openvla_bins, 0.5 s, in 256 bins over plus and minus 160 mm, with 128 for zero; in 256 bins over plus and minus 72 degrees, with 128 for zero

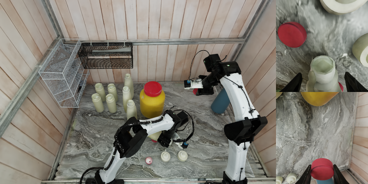R 330 -5 847, -17 38 91, 1 -92 39, 38. L 168 284 904, 2 64 77, -58 64 -51, 75. Camera 911, -3 -66 -75

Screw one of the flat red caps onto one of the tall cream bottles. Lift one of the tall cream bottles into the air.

128 128 128 128 128 128 0 127 128 128 128 128 128 206
